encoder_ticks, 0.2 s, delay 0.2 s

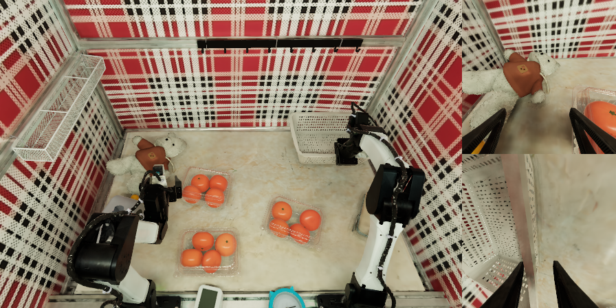R joints -10 126 108 -52 -2 84, 506 -380 97, 35 -1 -94, -94 5 -35, 45. L joints -6 91 22 53 -15 2, 399 307 110, 94 16 -29, 13 -99 -10, 94. Camera -120 55 890, 64 0 -77, -1 -100 0
1939,3479,3276,1461,2020,3001,45,1982,3088,2301,2647,1872,2067,94

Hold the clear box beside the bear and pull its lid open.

1938,3451,3277,1440,2018,2999,45,1982,3088,2301,2647,1872,2067,94
